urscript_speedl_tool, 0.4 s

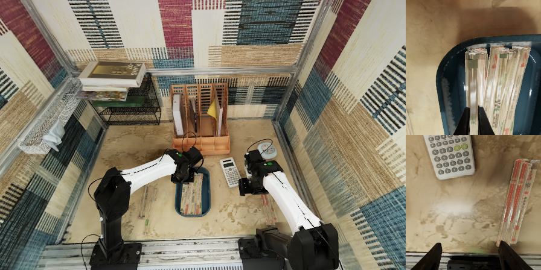R 201 791 323, -1 99 11, 100 1 8, 69. L -99 835 394, -2 99 15, 100 2 -4, 9. Camera 915, -1 77 63, 100 1 0

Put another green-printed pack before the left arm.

speedl(in_tool([0.025, -0.109, 0.007, 0.00, -0.01, 0.01]), a=5) # right
rq_move(61) # right
speedl(in_tool([0.002, -0.103, -0.040, 0.01, 0.01, 0.01]), a=5) # left
rq_move(255) # left
